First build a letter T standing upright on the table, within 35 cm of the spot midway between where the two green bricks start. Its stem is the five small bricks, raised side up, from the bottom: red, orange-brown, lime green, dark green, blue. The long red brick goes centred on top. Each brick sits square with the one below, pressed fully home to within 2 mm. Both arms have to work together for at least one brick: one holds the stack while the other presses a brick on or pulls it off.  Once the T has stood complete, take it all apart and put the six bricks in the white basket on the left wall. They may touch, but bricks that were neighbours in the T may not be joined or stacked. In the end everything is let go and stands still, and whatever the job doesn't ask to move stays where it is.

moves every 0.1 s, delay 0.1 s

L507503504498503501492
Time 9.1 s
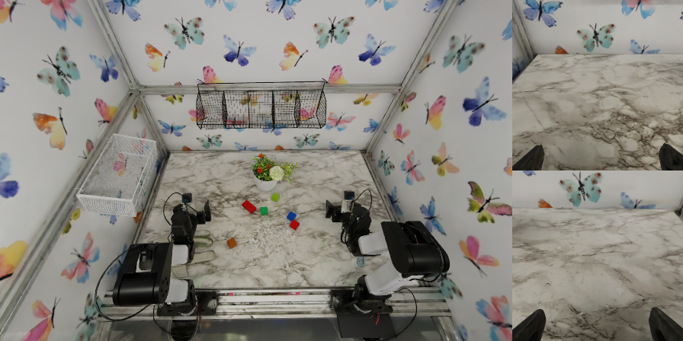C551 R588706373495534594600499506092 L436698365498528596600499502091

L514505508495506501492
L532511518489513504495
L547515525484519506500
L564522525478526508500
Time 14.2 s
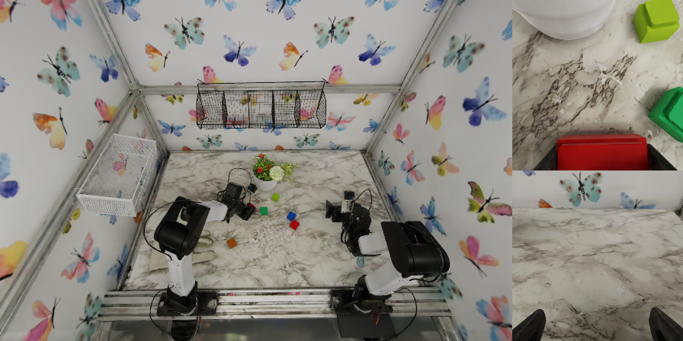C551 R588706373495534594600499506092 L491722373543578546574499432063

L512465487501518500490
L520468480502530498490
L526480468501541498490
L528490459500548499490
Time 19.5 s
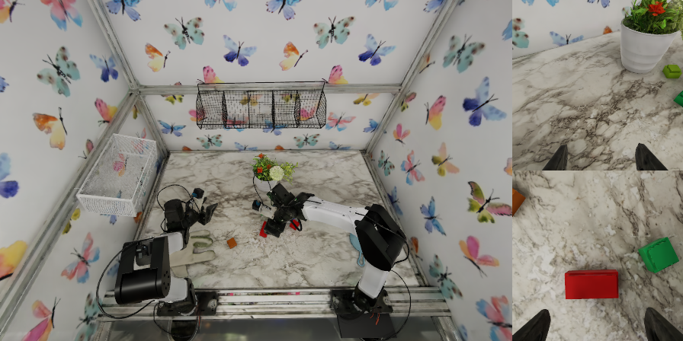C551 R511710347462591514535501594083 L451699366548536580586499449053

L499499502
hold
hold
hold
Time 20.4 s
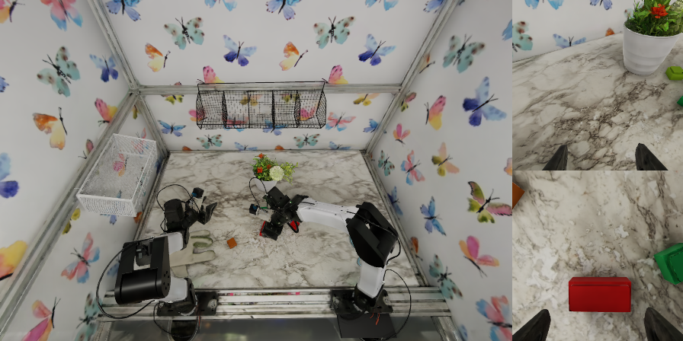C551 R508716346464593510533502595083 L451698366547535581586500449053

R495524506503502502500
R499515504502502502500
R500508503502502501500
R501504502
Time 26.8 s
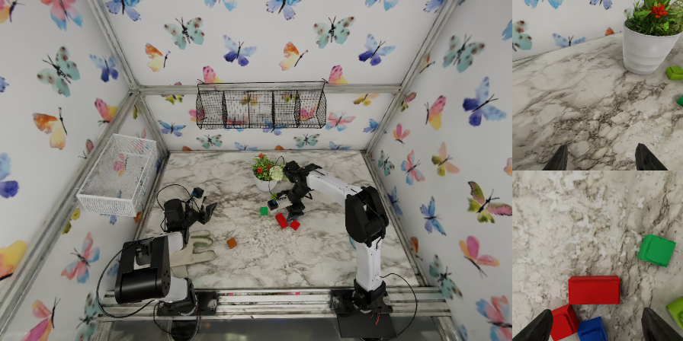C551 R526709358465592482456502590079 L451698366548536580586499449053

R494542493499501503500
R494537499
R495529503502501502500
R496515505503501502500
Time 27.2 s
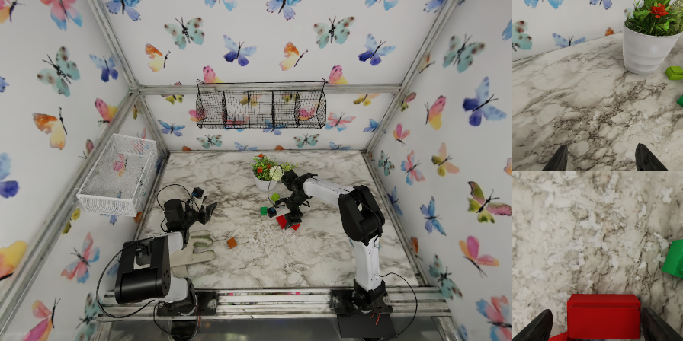C551 R525720355465591479456504590079 L451698366548536580586499449053

R497507504502501502500
R499504501
R500504499
R501504499
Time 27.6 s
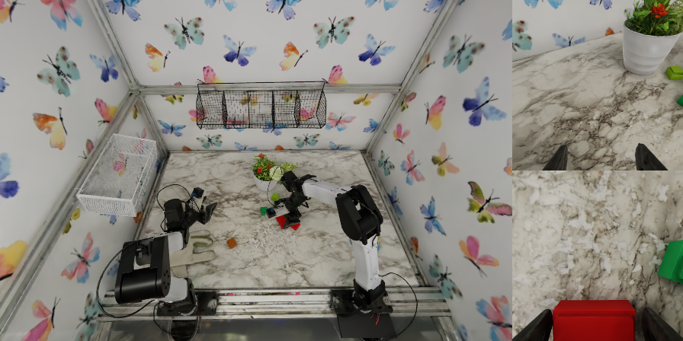C551 R524722356463591481456501590079 L451698366548536580586499449053

R501504498
R501504498
R501503499
hold
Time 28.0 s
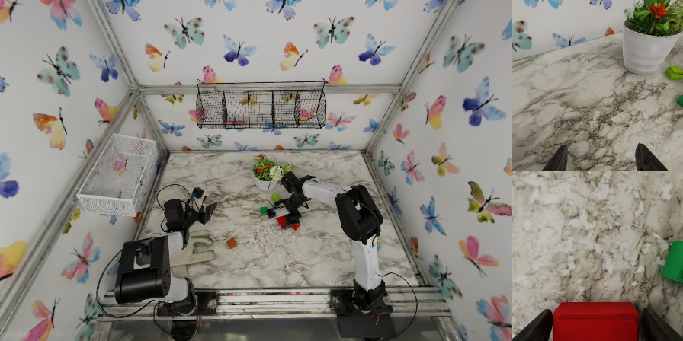C551 R524723356463591481456501590079 L451698366548536580586499449053

hold
hold
hold
R501500500500501500460
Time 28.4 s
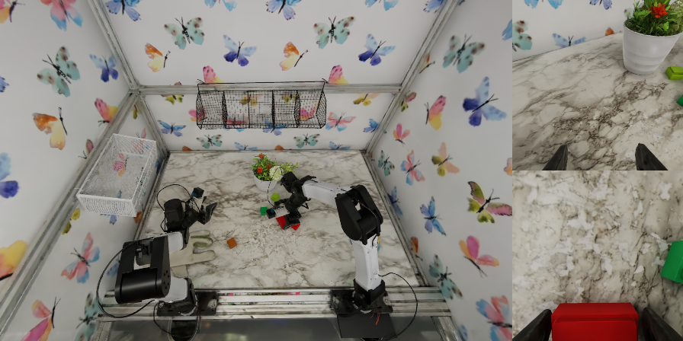C551 R524723356463591481456501590079 L451698366548536580586499449053

R501499500500501500460
R501499500500500500460
R501499500500500500460
R501499500500500500460
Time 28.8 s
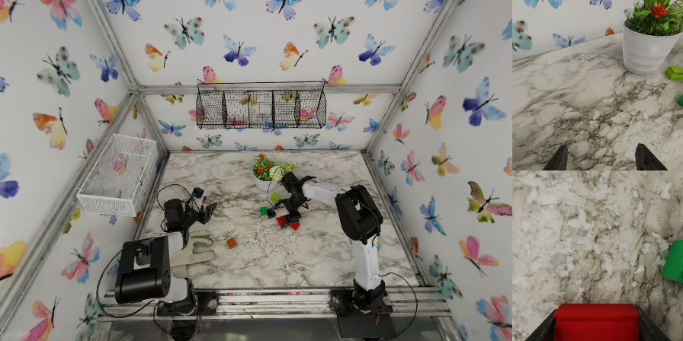C551 R524723356463591481457501590063 L451698366548536580586499449053

hold
R500493500
R500487500
R501474500500503500490
R503461500500507500490
R506457502502519501490
R508455505504529502490
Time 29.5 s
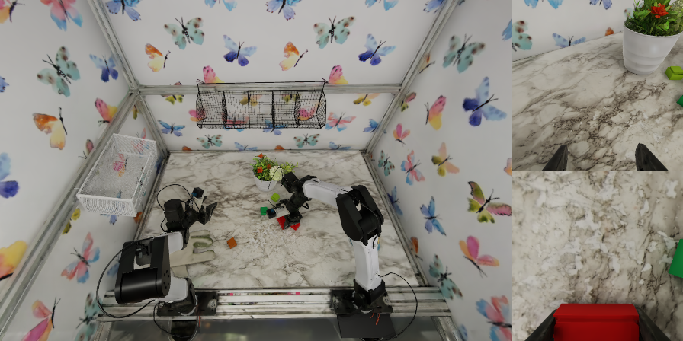C551 R525721354464591479460505592063 L451698366548536580586499449053

R513465505504540502490
R517478508503547501490
R518488514504552500490
R517490518506554500490
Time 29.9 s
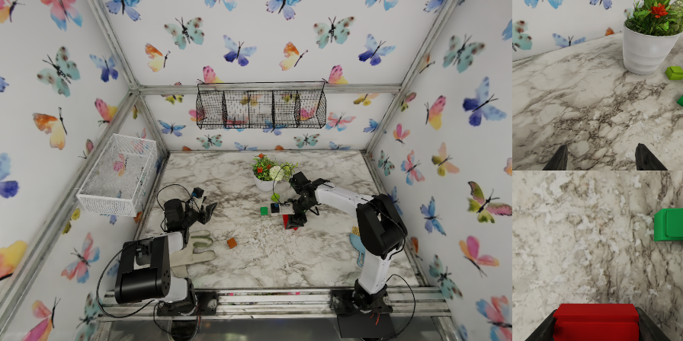C551 R530713350459591492494507600063 L451698366548536580586499449053

R516489522508556501490
R516488523509556501490
R514488525509550502490
R512488525509544502490
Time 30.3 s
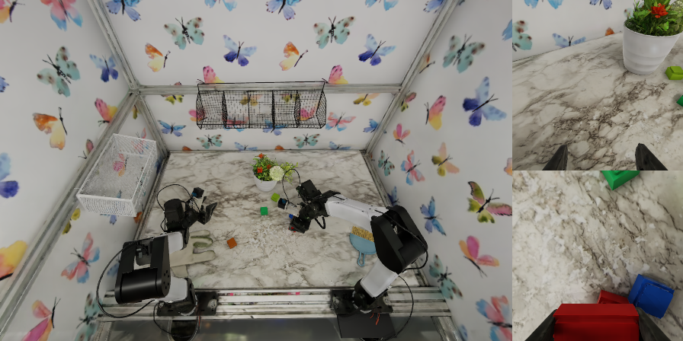C551 R538715351466593513550506587063 L451698366548536580586499449053

R511488525509531502490
R510488524510521502490
R507487522510512502490
R504486520510507502490
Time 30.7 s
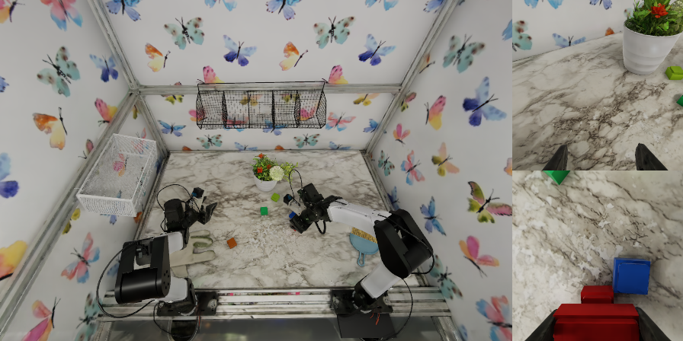C551 R541716353470593521568505573063 L451698366548536580586499449053

R502484519509504502490
R501484517509503501490
R501484516509503501490
R500484515509502501490
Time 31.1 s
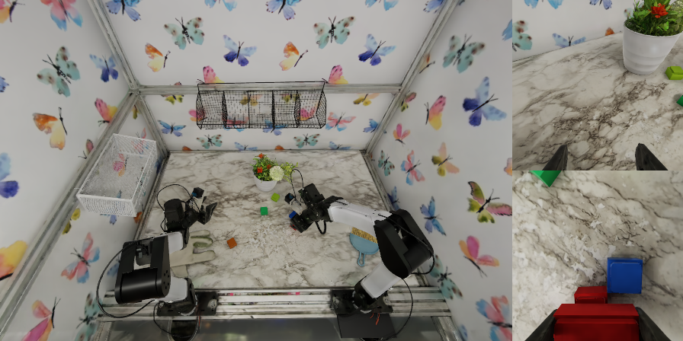C551 R542717354471593523570505571063 L451698366548536580586499449053

R500484515509502501490
R500486514508502501490
R500490510505502501490
R500495507503501500490
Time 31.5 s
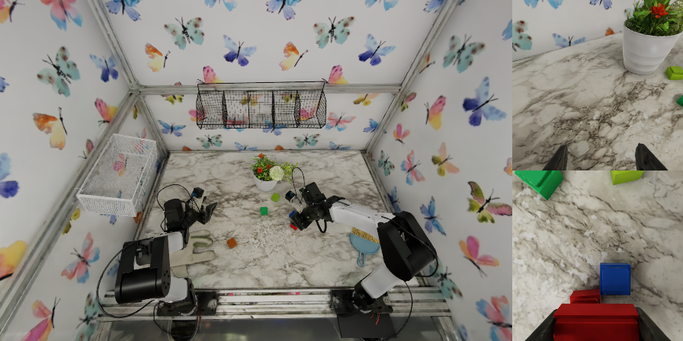C551 R542714356470591528571501571063 L451698366548536580586499449053

R499497504
R498497503
R498498502
R498498502
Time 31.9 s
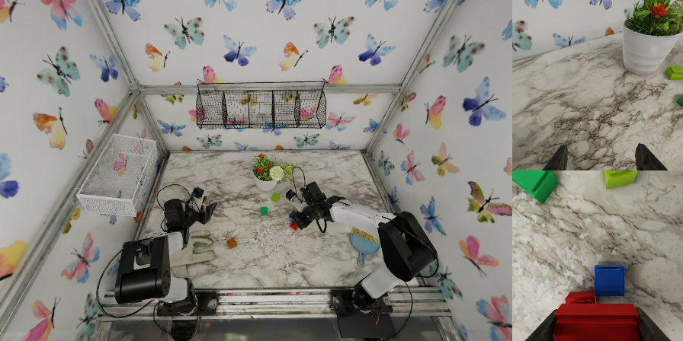C551 R542713357471591530571500570063 L451698366548536580586499449053

R498498501
hold
hold
hold
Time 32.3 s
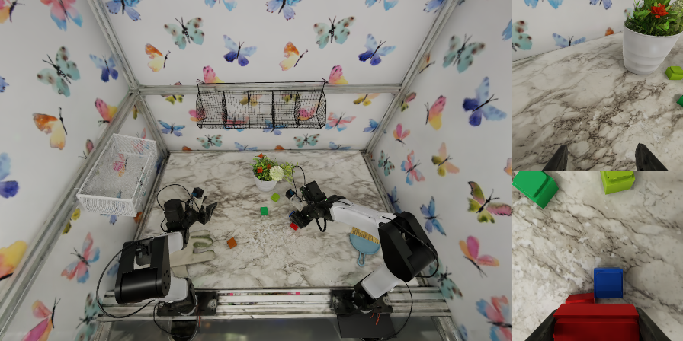C551 R542712358471591531571499570063 L451698366548536580586499449053

hold
R498502505499500501490
R497504511498500501490
R494507517496500501490
R493515519494500501490
R496519510494499500490
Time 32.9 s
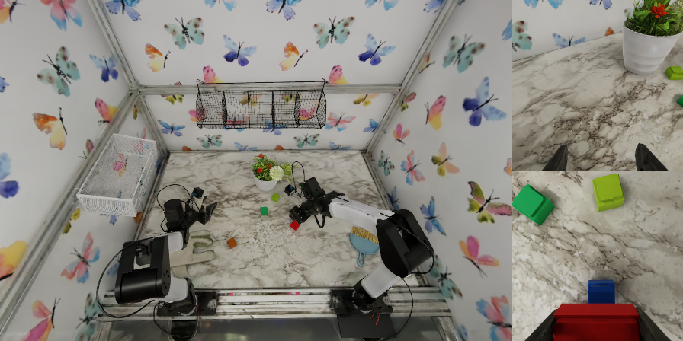C551 R540711363469589533572500569063 L451698366548536580586499449053

R500520501494499500490
R501515496495498500490
R501512496496498500490
R501512496496498500490
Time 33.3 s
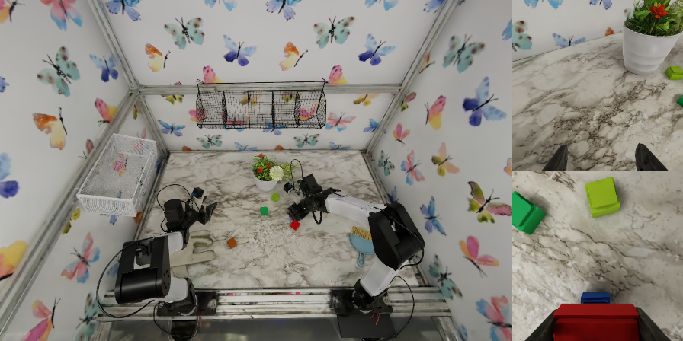C551 R539713366469590530573502569063 L451698366548536580586499449053

R500512496497498499490
R500512496497498499490
R500512496497498499490
R500510496497499499490
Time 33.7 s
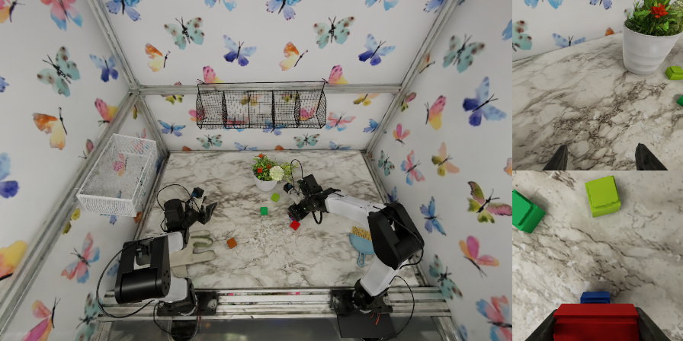C551 R539714365469590530572502569063 L451698366548536580586499449053

R500506497
R501503498
R501502498
R501502498
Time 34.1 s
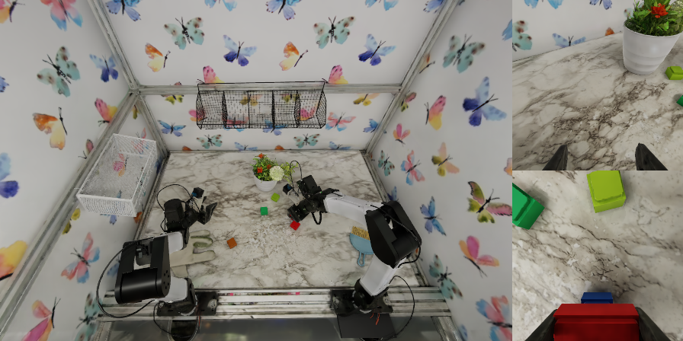C551 R539716365469591528572503570063 L451698366548536580586499449053

R501502498
R501502498
R501502498
R501502498
R501501499
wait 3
R500505498498500500490
R500510497497500499490
R500512497497500499490
R500511498
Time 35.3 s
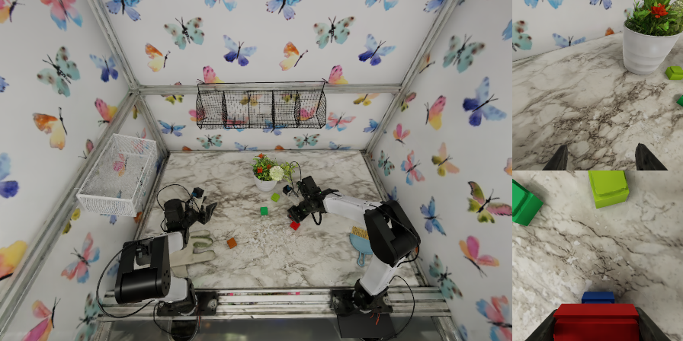C551 R539717364470591527572504570063 L451698366548536580586499449053

R501514497496500498490
R501518495495500498490
R502519495495500497490
R502518494495500497490
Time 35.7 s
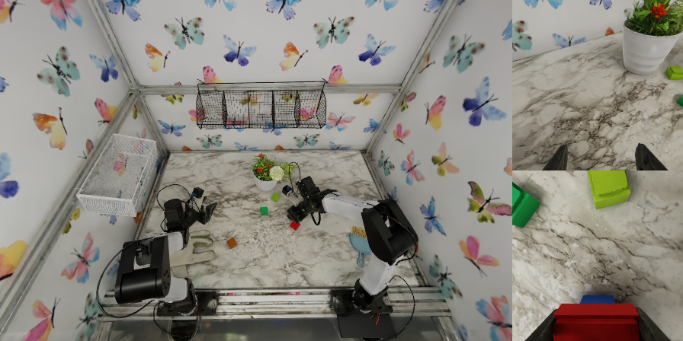C551 R539718365469591527572504570063 L451698366548536580586499449053

R503512494496500498490
R502506495497500498490
R502507495497500498490
R502507495497500498490
R503507495497500498490
R503507495497500498490
R502507495497500498490
R502507495497500498490
R503507495497500498490
R503506496497500498490
R503506495497500498490
R503506495497500499490
R503506495497500499490
R503506495497500499490
R502506495497500499490
R500494500499500499490
R497482505500500500490
R491469506500493500490
R484457507501486501490
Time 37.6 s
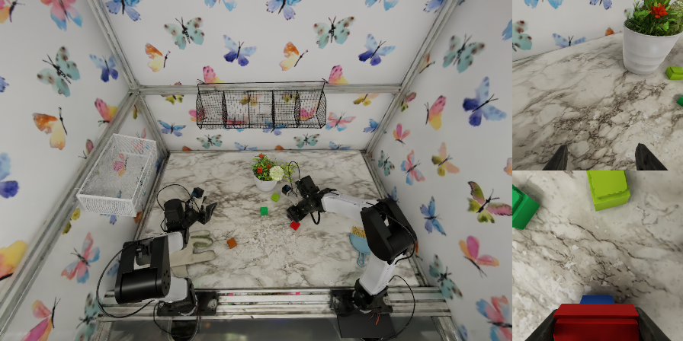C551 R539718365470592525571504570063 L451698366548536580586499449053

R471452510504473502490
R461455509504462503490
R455471505503454503490
R452482500502449502490
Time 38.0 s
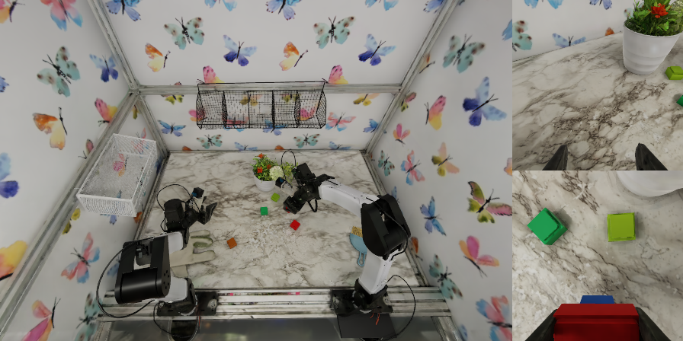C551 R532708370465592518554503584063 L451698366548536580586499449053

R454490496502450502490
R457491495502451503490
R466490491502462504490
R474489488502471504490
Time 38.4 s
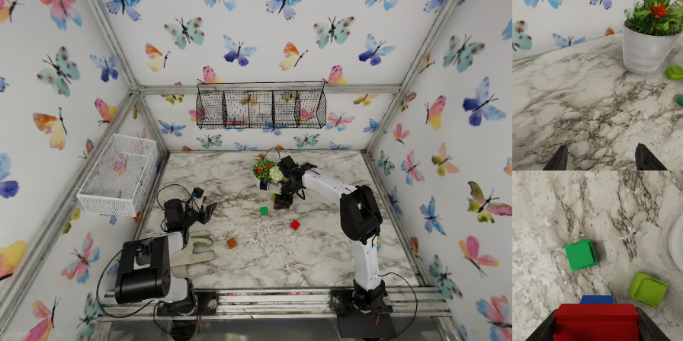C551 R518710372461592500511504599063 L451698366548536580586499449053

R483488485502482504490
R485487488502489505490
R487487492503494505490
R489488493503496505490
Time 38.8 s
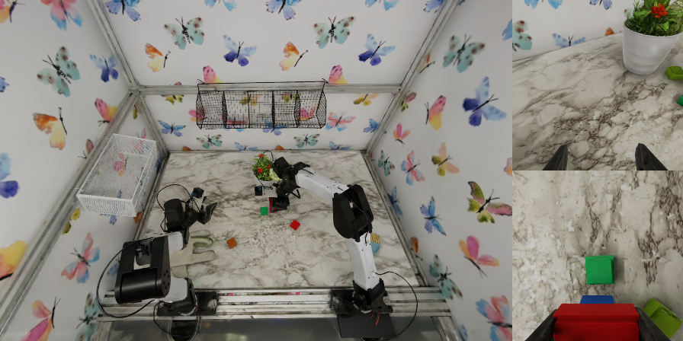C551 R514711369462592492493505600063 L451698366548536580586499449053

R491488495503497505490
R491484499503498505490
R490480502504498506490
R490480502504498506490
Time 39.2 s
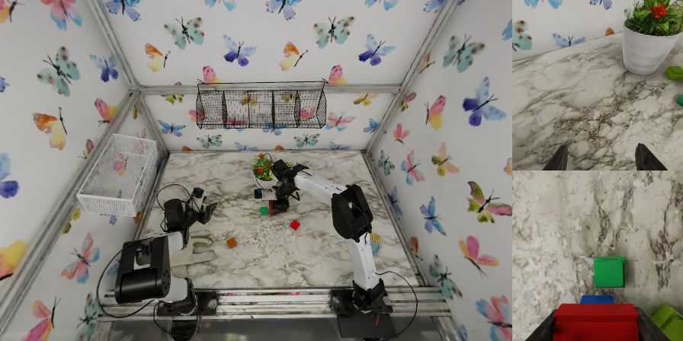C551 R514713366463592490492507599063 L451698366548536580586499449053

R490480502504498506490
R491480503505498506490
R492481503505499505490
R494483503504499504490
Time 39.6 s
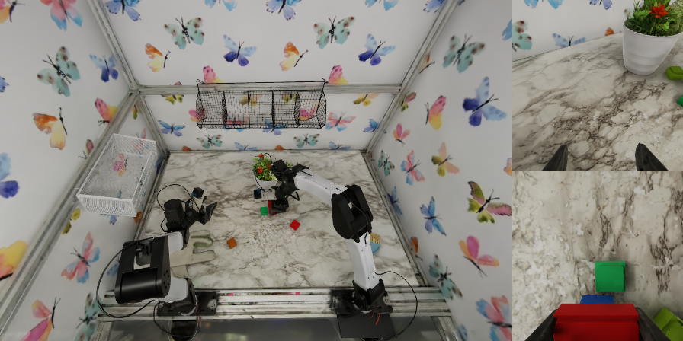C551 R513712366461592490491506599063 L451698366548536580586499449053

R497487503503500502490
R499494502
hold
hold
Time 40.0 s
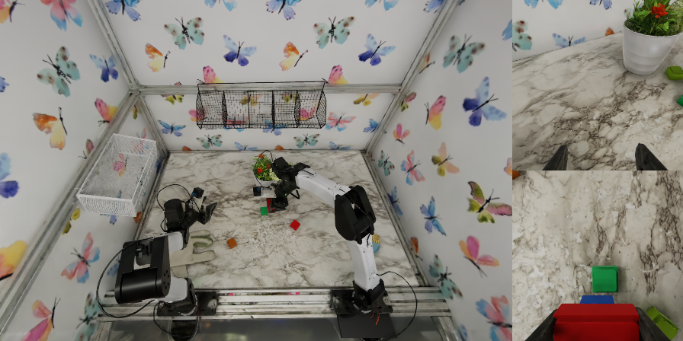C551 R512708367458591493490503599063 L451698366548536580586499449053

hold
R497501502
R493501502
R486503503
R482509502
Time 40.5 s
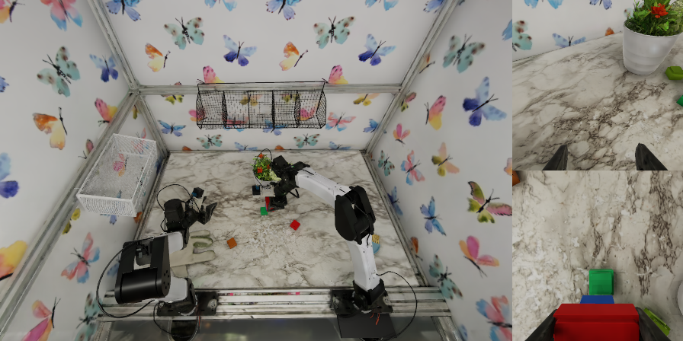C551 R510706368457590495489500599063 L451698366548535580586499449053

R487519501497501497490
R494530499494502495490
R502534498493502494490
R504531500495502495490
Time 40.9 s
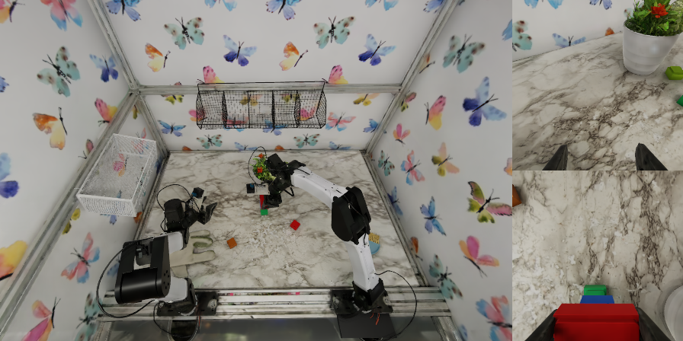C551 R504704369455589496488498599063 L451698366548535580586499449053

R504526500496502496490
R504522500496502496490
R504522500496502496490
R504522499496502496490
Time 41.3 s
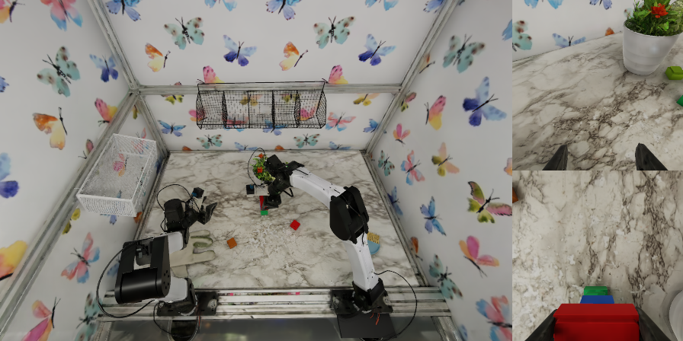C551 R504706369455589496488499599063 L451698366548536580586499449053

R505522499496502496490
R505522499496502496490
R504521499497502496490
R504517499497502497490
R504510500
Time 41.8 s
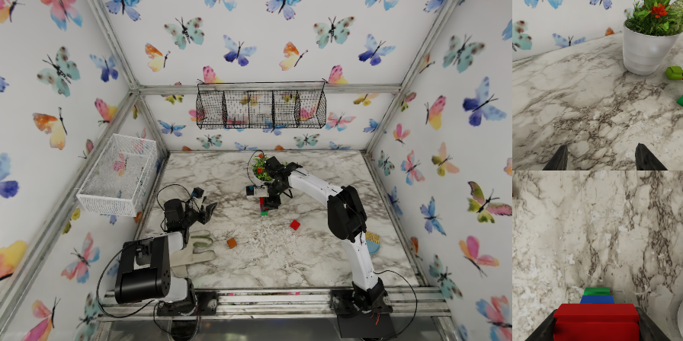C551 R504709369457590494489502599063 L451698366548535580586499449053

R502504500
hold
hold
hold
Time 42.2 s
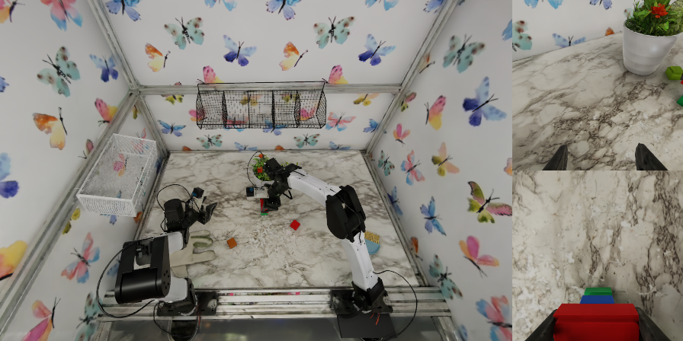C551 R505711368458591493490503599063 L451698366548536580586499449053

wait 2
R504498502
R507498505500499499490
R505498503
R502497501
R499497499
R497497498
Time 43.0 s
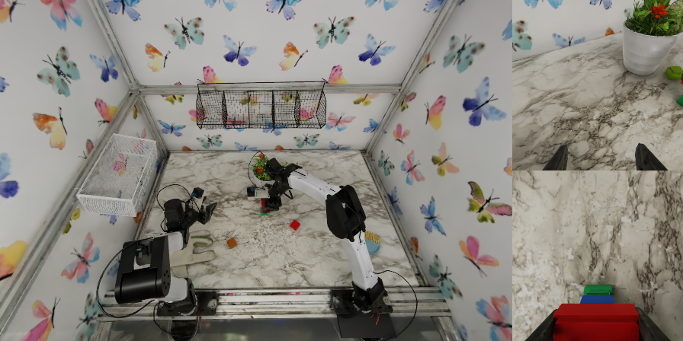C551 R506712369459591493490504599063 L451698366548536580586499449053

R497497499
R498498499
R498498499
R498498499
R498498499
R498498499
R498498499
R498498499
R498498499
R498498500
R499498500
R500498501
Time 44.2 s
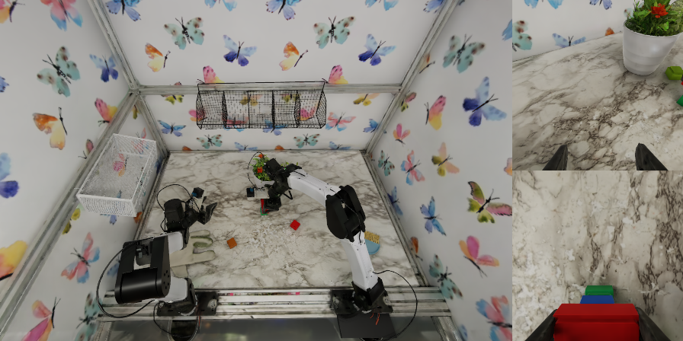C551 R505712368459591493490503599063 L451698366548536580586499449053

R500498501
R500498501
hold
hold
hold
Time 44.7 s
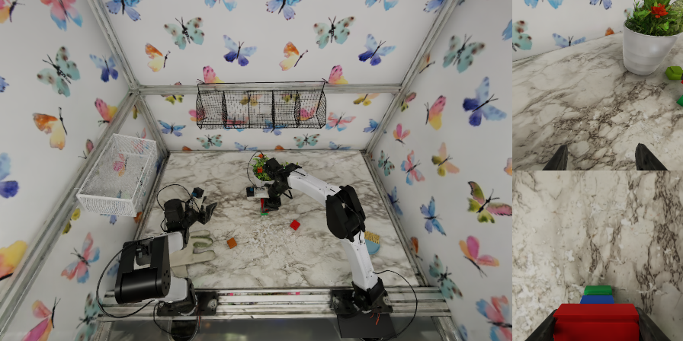C551 R505711368459591493490503599063 L451698366548536580586499449053

hold
R501505500499501499490
R502509500
R502512501
R501513501
R501515501498501499490
R501518501
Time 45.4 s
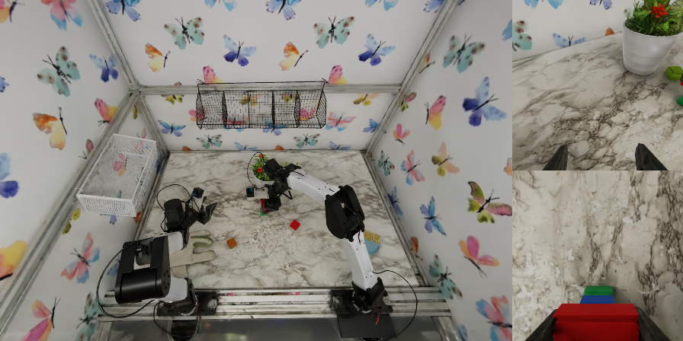C551 R505712368460591493490504599063 L451698366548536580586499449053

R501520501497501498490
R501522501497501498490
R501518501
R503514499498501498490
R504514499
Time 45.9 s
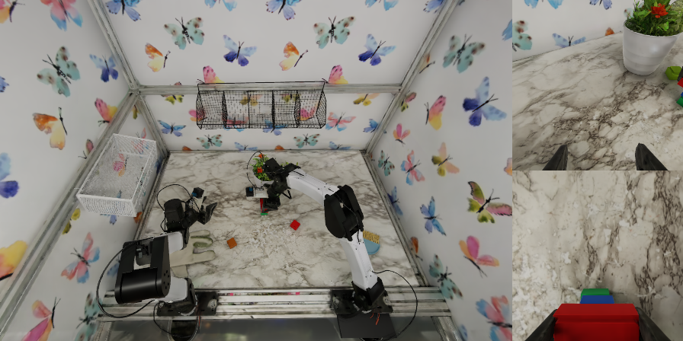C551 R504712369459591493490503599063 L451698366548536580586499449053

R504514498
R504514498
R504514498
R504514498
R504514498
R504514498
R504514498
R504514498
R504514498
R504514498
R504514498
R504514498
R500493500499500499490
R497473503500500500490
R510473500
R523473496502500500490
R522481490
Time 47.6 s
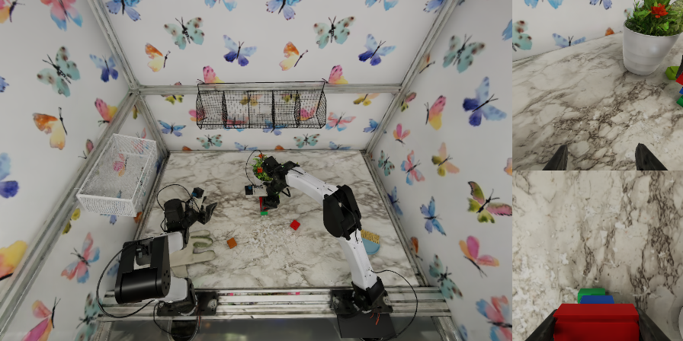C551 R504712370460591492489504599063 L451698366548536580586499449053

R514480491503499502490
R504483495504499503490
R499486497504499503490
R500486497504500503490
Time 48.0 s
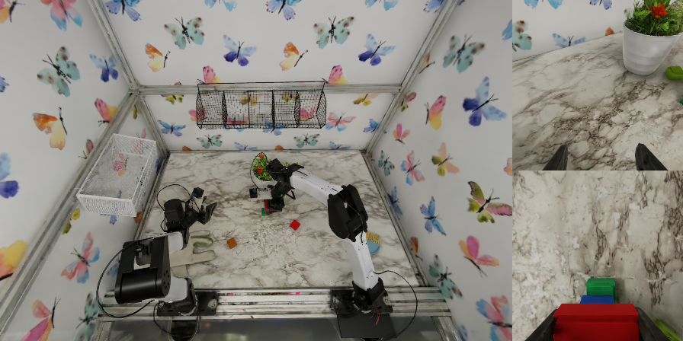C551 R509712367461592491490505599063 L451698366548536580586499449053

R500486498503500503490
R500486498502500502490
R500486498
R500485498
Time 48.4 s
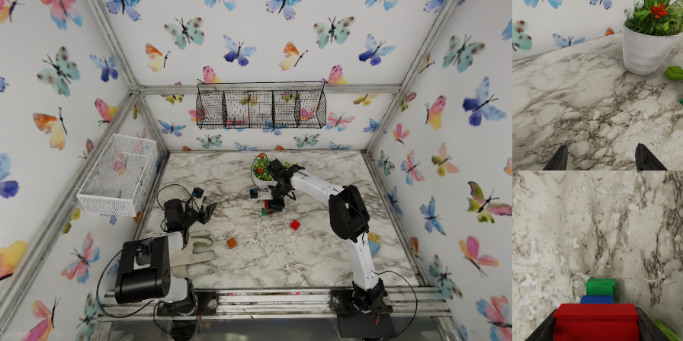C551 R509712367461592492490504599063 L451698366548536580586499449053

R500485498
R500486499
R500486499
R499486499
R499488500502500502490
R499492501
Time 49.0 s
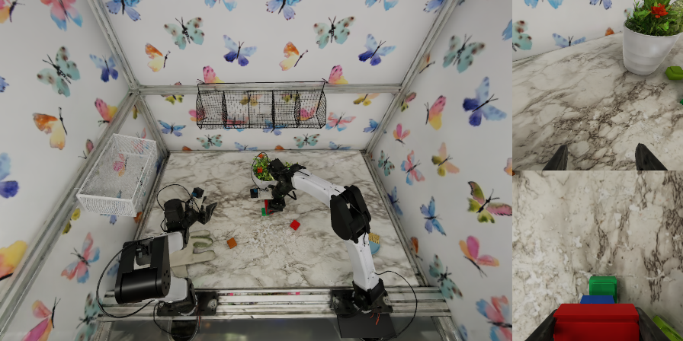C551 R509709367460591493490503599063 L451698366548536580586499449053

R499498501
R499502500
R499503500
R499503500
R499503500
R499503500
R499503500
R499503500
R499503500
R499502500
R499502501
R499502501
R496502502
R494502503
R492505503
R491508504499500500490
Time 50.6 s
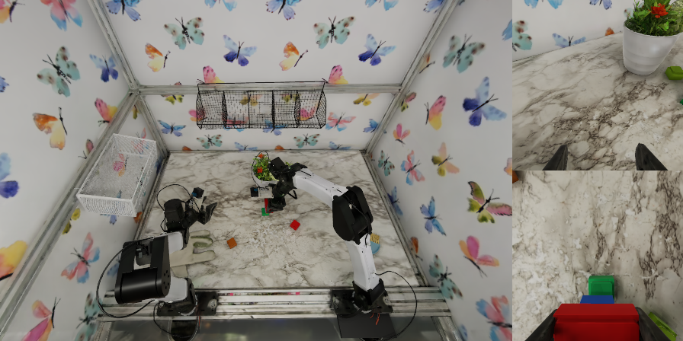C551 R509708367459591494489502599063 L451698366548536580586499449053

R492509503
R493507503
R494504503
R495502503
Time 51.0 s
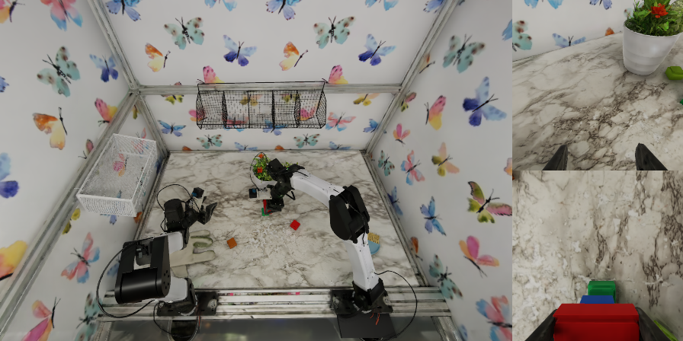C551 R508711367460591493489503599063 L451698366548536580586499449052

R496502503
R496502502
R497502502
R497502502
R497502502
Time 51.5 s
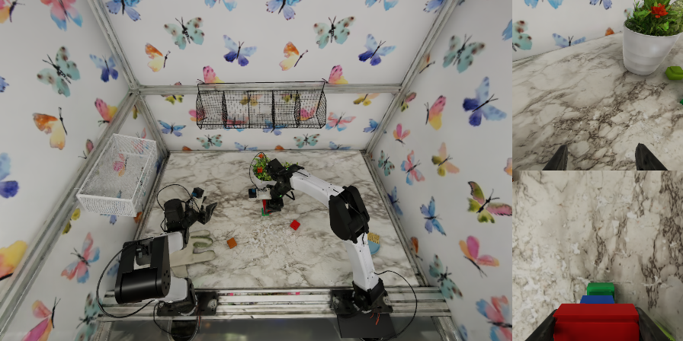C551 R507711367460591493489503599063 L451698366548536580586499449052

R497500502
R498499501
R499498501
hold
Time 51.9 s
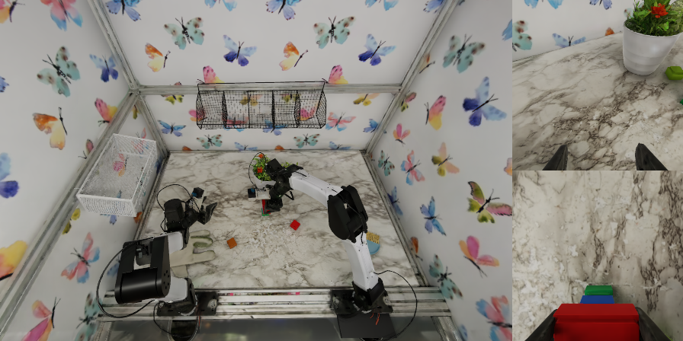C551 R507711367460591493489503599063 L451698366548536580586499449052

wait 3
R502504500499501499490
R502507500
R502510501498501499490
R501512501
R501514501
R501517501498500498490
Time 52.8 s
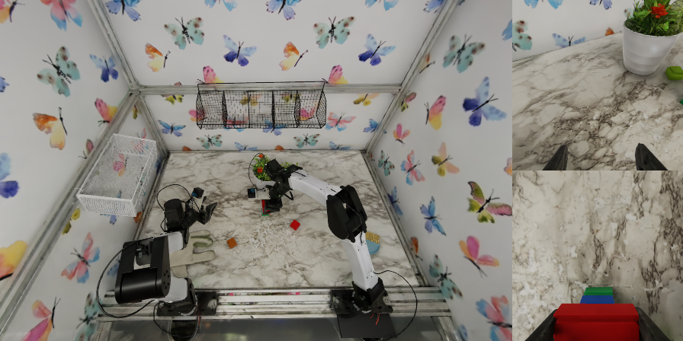C551 R506712368459591493490504599063 L451698366548536580586499449052

R503518500497500497490
R504520500497500497490
R506516499498500497490
R506512498499501497490
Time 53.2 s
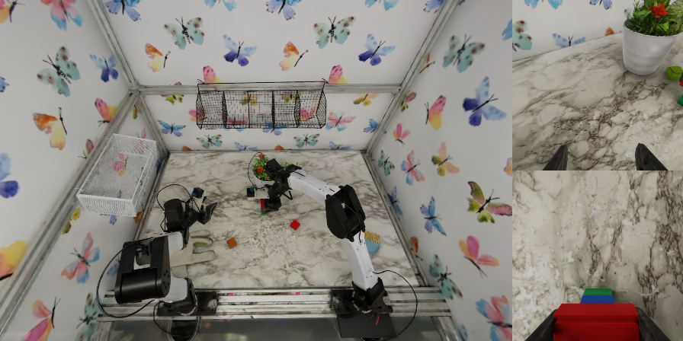C551 R505712368458590492490503599063 L451698366548536580586499449052

R506512498499501497490
R506512498499500497490
R506512498499500497490
R506512498499500497490
R507512499499500497490
R507512499499500497490
R506512499499501497490
R506512498499501497490
R506511498499500497490
R506508498499500497490
